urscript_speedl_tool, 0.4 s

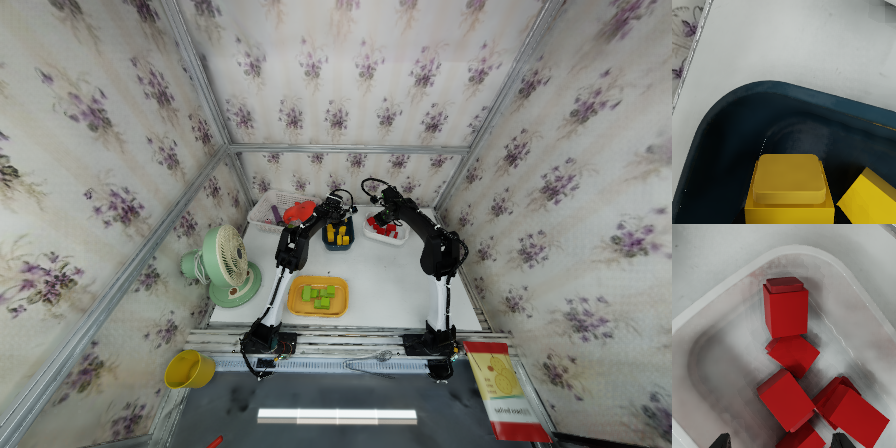R 240 727 673, -7 86 50, 84 -22 50, 43. L 40 778 718, 35 77 54, 35 43 -83, 31. Camera 854, 1 75 66, 100 -2 0

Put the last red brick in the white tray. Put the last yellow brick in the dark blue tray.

speedl(in_tool([-0.005, -0.001, -0.013, 0.00, -0.01, 0.00]), a=5) # right
rq_move(134) # right
speedl(in_tool([-0.049, 0.032, 0.071, 0.01, 0.00, -0.01]), a=5) # left
rq_move(255) # left
